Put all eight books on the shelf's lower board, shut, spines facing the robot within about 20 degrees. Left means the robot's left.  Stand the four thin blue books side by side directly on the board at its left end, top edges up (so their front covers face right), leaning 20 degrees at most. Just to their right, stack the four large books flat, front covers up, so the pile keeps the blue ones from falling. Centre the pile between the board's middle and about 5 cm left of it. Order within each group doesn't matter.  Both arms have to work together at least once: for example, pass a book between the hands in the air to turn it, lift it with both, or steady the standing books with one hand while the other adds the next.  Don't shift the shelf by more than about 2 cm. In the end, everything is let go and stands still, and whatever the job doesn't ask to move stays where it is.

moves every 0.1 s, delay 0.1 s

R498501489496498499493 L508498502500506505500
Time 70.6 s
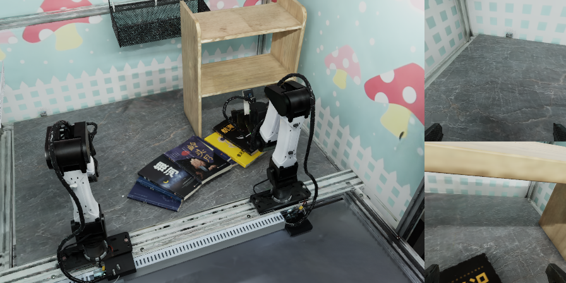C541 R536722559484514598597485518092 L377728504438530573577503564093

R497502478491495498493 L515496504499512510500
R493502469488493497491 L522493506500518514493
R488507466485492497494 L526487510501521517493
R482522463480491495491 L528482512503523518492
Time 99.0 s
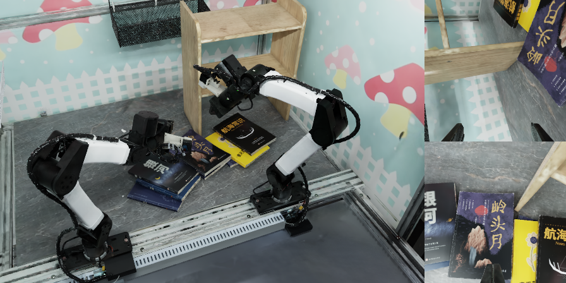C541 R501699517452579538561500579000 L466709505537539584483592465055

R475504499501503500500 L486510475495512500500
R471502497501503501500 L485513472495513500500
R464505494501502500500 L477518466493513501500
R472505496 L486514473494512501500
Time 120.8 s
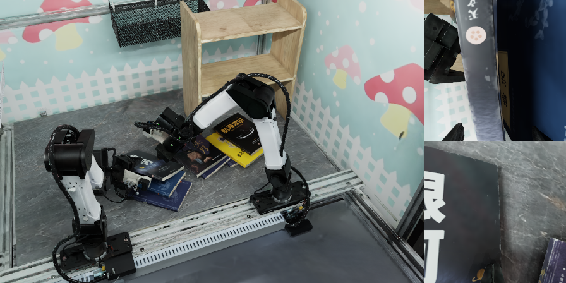C541 R455747514448581528547499588000 L440740494556541572478591465053

R531531485493498486500 L504493503504502494500
R531531485493498486500 L504493501502501496500
R531531485493498486500 L504494501501501497500
R531531485493498486500 L504494501501501497500
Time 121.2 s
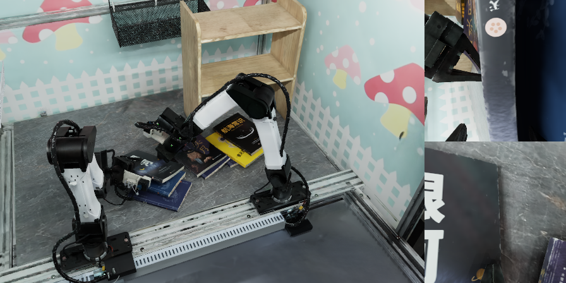C541 R455747514449581528547499588000 L441740494557538573481592467050

R530531485493498486500 L504494501501501497500
R531531485493498486500 L503494501501501497500
R531531485493498486500 L503495501502501498500
R531531485493498486500 L503495501502502499500
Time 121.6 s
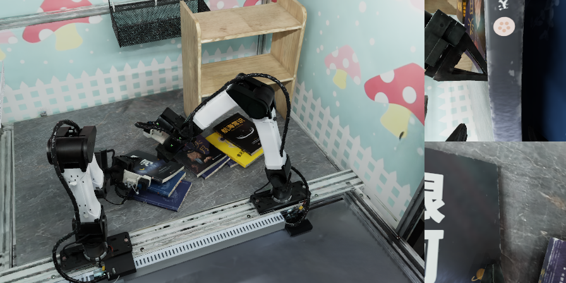C541 R455747514449581528547499588000 L441740495557537573483593466050

R530531485493498486500 L502496501
R530530485493498486500 L501497501
R530531485493498486500 L501497501
R530530485493498486500 L501498501
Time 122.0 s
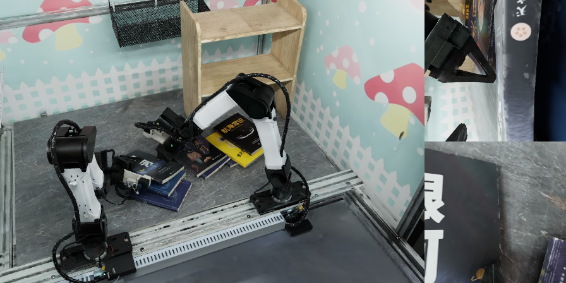C541 R456747514449581528547499588000 L441739494559536573483593467050

R530530485493498486500 L500498502
R530530485493498486500 L500499502
R530530485493498486500 L500499502
R530530485493498486500 L499499502
R530530485493498486500 L499499502
R530530485493498486500
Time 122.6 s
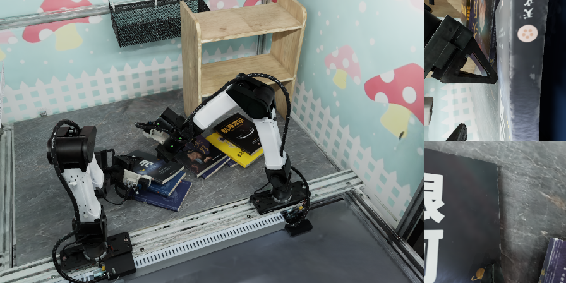C541 R456747514448581528546499589000 L442739494559535572483593468050

R530530485493498486500
R530530485493498486500
R530530485493498486500
R530530485493498486500 L498501500500499499488
R530529485493498486500 L498501499500499499488
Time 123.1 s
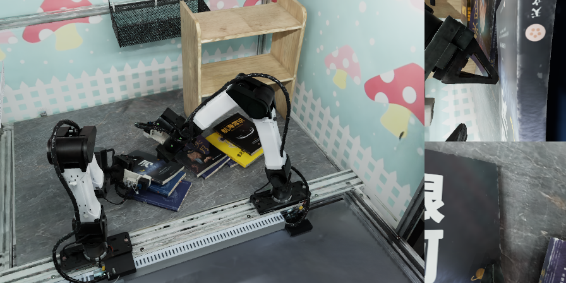C541 R456747514448581528546499589000 L442739494560535572483593468047

R529529485493498486500 L498499498501499498480
R529529485493498486500 L497496497503499498486
R523520487493498486500 L497495497504499497482
R517512489493498486500 L498493497505499497489
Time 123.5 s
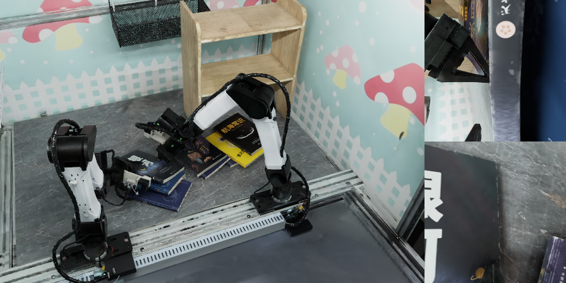C541 R456748514449581528546499589000 L441740494559536572483593467022

R514506490493498486500 L499491498505500498480
R510500492494498489500 L499487499505500498485
R510493494495498492500 L499486499506500498488
R509486497496498495500 L498485498507500497488
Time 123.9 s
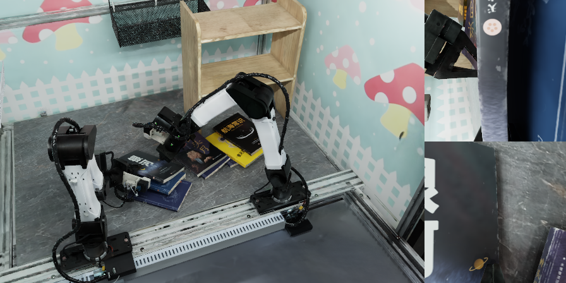C541 R458748513456587524546498589000 L441741493559536572485593466013

R514474496496498494500 L497482497508500497488
R519461494495498493500 L495480496509500497490
R522450495495499493500 L494478496510500497490
R517441497497500496500 L495475497512501497490
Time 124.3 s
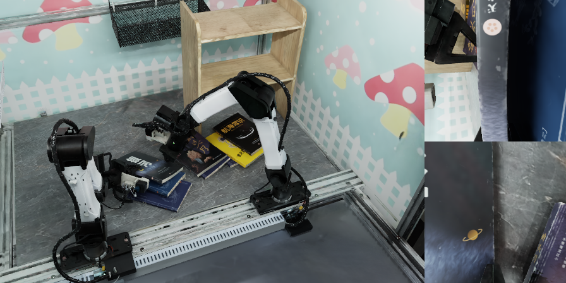C541 R464746510466592518544499590000 L439741492559535573487593466013

R513441498499500498500 L497474498512502497490
R512449497499500498500 L499473499512502497490
R511457497499500498500 L500474500512502497490
R509462498500499499500 L500474500512502497490
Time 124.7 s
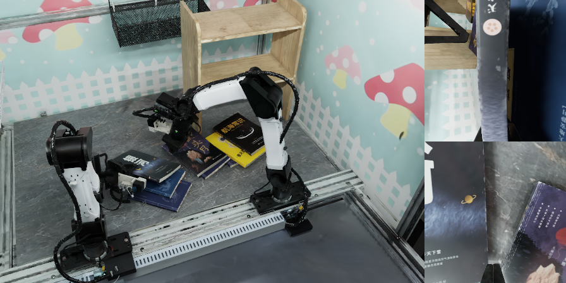C541 R469735508473595514544499590000 L438739491559532574489594468013

R506464499500499501500 L500475501512502498490
R502467501501500503500 L501477501512502499490
R498470503502500505500 L501475501512502499490
R495473504503500506500 L501473501512503498490
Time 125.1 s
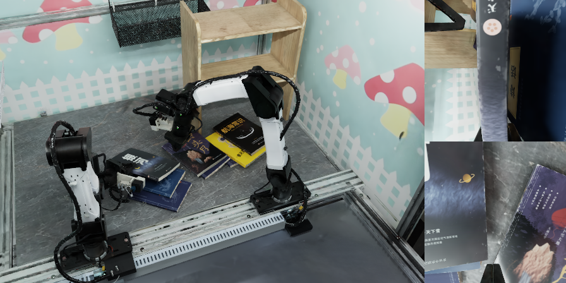C541 R472732507479597511544499590000 L437737491559529575491595470013

R494474505503500507500 L500471502512502498490
R492473506504500508500 L500470502512502498490
R491473506504500508500 L501469502512502499490
R492476506504500508500 L501473501511502499490
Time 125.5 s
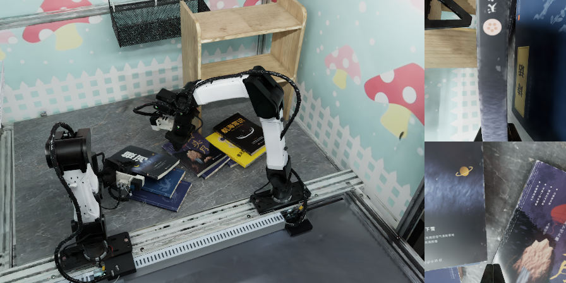C541 R473730506479597511544499590000 L437734491560526576492596473013

R494485505502500505500 L501478501509502499490
R498496503 L501483501508502499490
R499501502 L501484501507502499490
R499503500 L501484501507502499490
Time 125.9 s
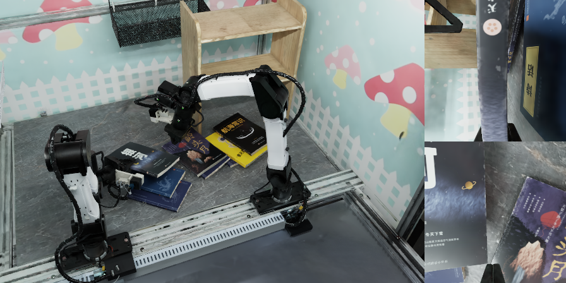C541 R471724508473595514544499590000 L437732491560524576492597476013

R499503500 L501484501507501499490
R499503500 L501485502507501500490
R499503500 L500486502507501501490
R499503500 L500489501506501501490
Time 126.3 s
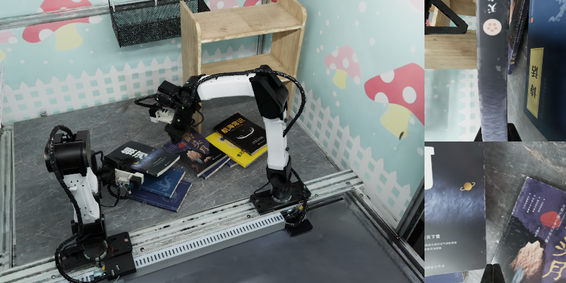C541 R471724508473595514544499590000 L437730491561522576493597478013

R499503500 L500493501504500501490
R499503500 L500497501
R499503500
R499502500
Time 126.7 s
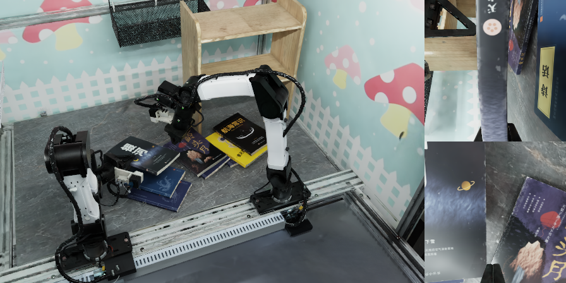C541 R471724508473595514544499590000 L437728491562518577493598482013

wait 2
L499502500
L499502500
L499502500
L499502500
L498501501
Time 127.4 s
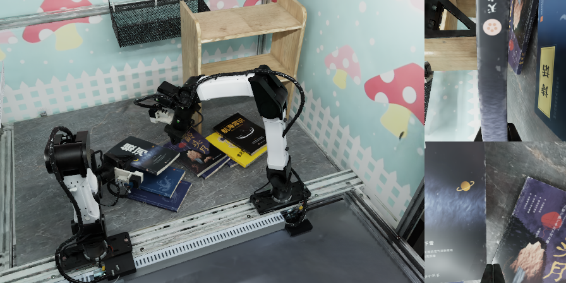C541 R471725508473595514544499590000 L437728491561518577493598482013

L499501501
hold
hold
hold
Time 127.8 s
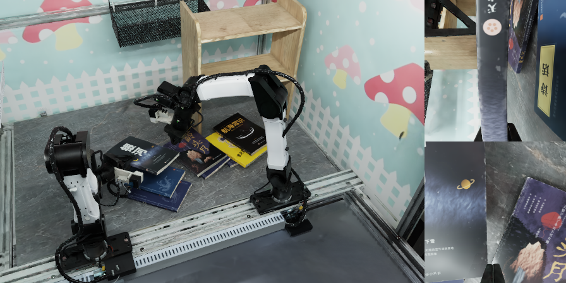C541 R471725508473595514544499590000 L437728491561519577493598482013

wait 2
R514494503502502502514 L502499500
R527488505504504504513 L505497501
R540483507505506506509 L507496502
R534483506505505505500 L506497501
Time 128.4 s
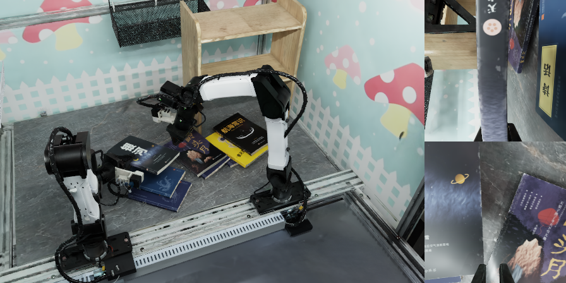C541 R474724508472595515546500589012 L437727492561518577492598483013

R531481509506505506512 L507496503
R533484511506505505512 L510493504499499499490
R542485513506506504507 L514490506
R532486510505504503500 L509492506
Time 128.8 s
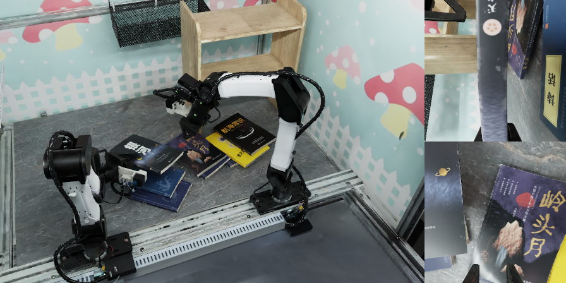C541 R484718511467592521551499586023 L441726491562518577491598483013

R531485509506504503513 L510490509500497499490
R535488509505504502513 L514487510501496499490
R544487512506506503506 L520482512502497499490
R534489508505504502500 L513484511502496499490
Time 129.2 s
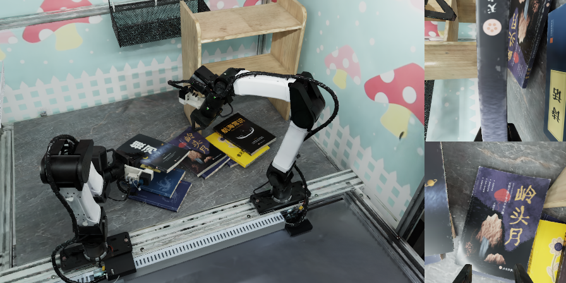C541 R493712516463588528557498582036 L446724491562519576491598482013

R532489506505503503513 L513482514502495499490
R533491506504503502513 L519481514502494499490
R541489509504505503507 L527476514503495499490
R531491505503503503500 L518479513503495498490
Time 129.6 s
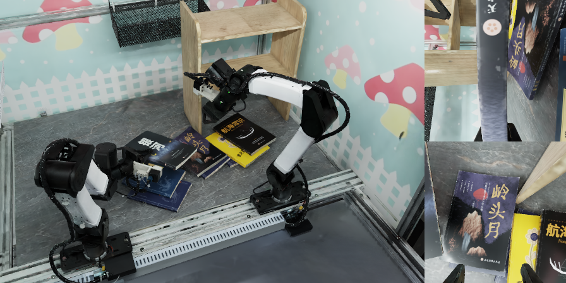C541 R503706521460584536562496578048 L454722492562519576491598483013

R529490503503502503513 L515479514503493498490
R530492503503502503513 L518479514503492498490
R538489507504504504507 L528474514505493498490
R528493502503502503500 L521474513506494498490
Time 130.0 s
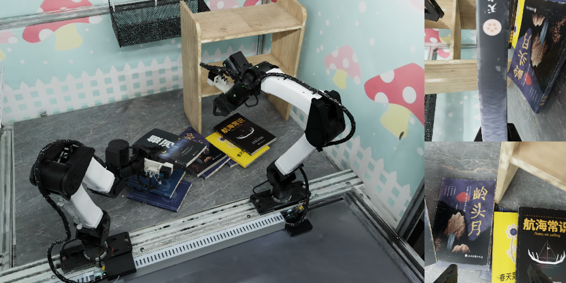C541 R513699525458580543568495573061 L462719493561520577490598482013

R526492501504501503513 L518475515505492497490
R527492502503502504513 L520478515504491498490
R534488505505504505507 L527477515504492498490
R524492501504502504500 L521478513504494497490
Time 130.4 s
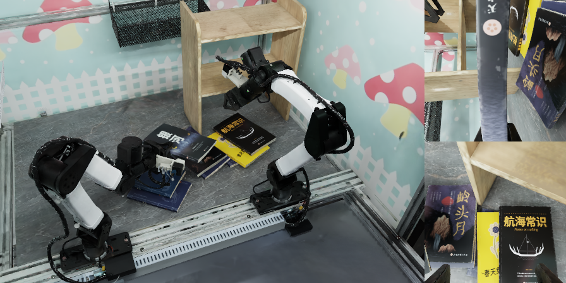C541 R523694529458575551573495568074 L471715494559519578490598484013

R521490500504500505505 L519476514505492496490
R524488503505501505505 L522476514505492496490
R532483506506504507500 L530473514505492496490
R520485502506501505500 L523474511505494496490
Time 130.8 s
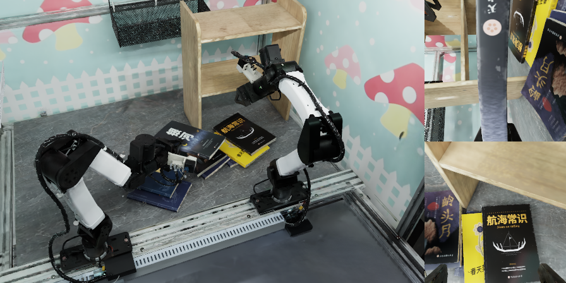C541 R534691532459571557579495562078 L479713495557518580489598485013

R517481501507499506500 L521473513505493496490
R519477503509500507500 L523475514505492496490
R529473507510503508500 L530474515505491496490
R518478503508500506500 L524476511505494495490
